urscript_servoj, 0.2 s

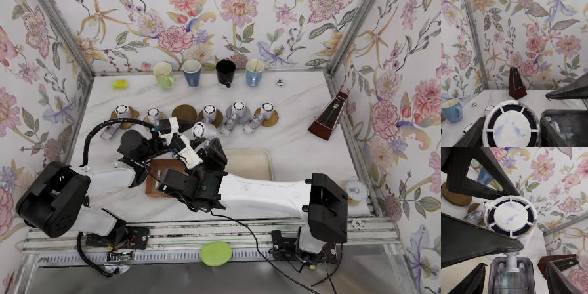R joints 78 97 76 -41 74 14, 232 14 234, 96 -8 -25, 13 -68 72, 63. L joints -26 82 25 70 43 -2, 275 50 250, 35 -92 17, -92 -38 -14, 52. Camera -137 -41 878, 50 3 -87, 7 -100 0
servoj([1.3663, 1.6958, 1.3231, -0.7166, 1.2842, 0.2451]) # right
rq_move(86) # right
servoj([-0.4514, 1.4234, 0.4359, 1.2228, 0.7521, -0.0270]) # left
rq_move(115) # left

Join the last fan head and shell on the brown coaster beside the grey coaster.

servoj([1.4318, 1.7436, 1.4179, -0.9909, 1.2927, 0.4746]) # right
rq_move(83) # right
servoj([-0.4485, 1.4590, 0.4296, 1.2951, 0.7551, -0.0329]) # left
rq_move(223) # left
